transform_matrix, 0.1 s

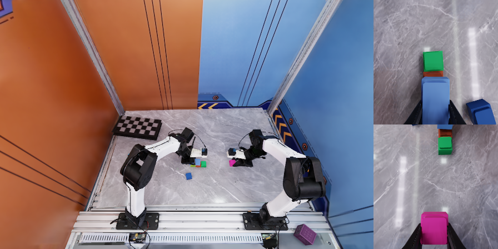R 276 -198 80, -1 57 -82, 100 0 -1, 31. L 298 30 53, -4 -44 -90, -100 5 2, 31. Camera -121 59 900, 64 1 -77, 1 -100 -1
right matrix: 0.003 1.000 -0.009 0.276 0.823 0.003 0.568 -0.198 0.568 -0.009 -0.823 0.080; gripper: 0.031
left matrix: -0.037 -0.999 -0.038 0.298 -0.896 0.050 -0.441 0.030 0.443 0.017 -0.897 0.053; gripper: 0.031

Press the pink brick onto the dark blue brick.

right matrix: 0.001 1.000 -0.017 0.275 0.823 0.009 0.567 -0.198 0.568 -0.014 -0.823 0.081; gripper: 0.019
left gripper: 0.019
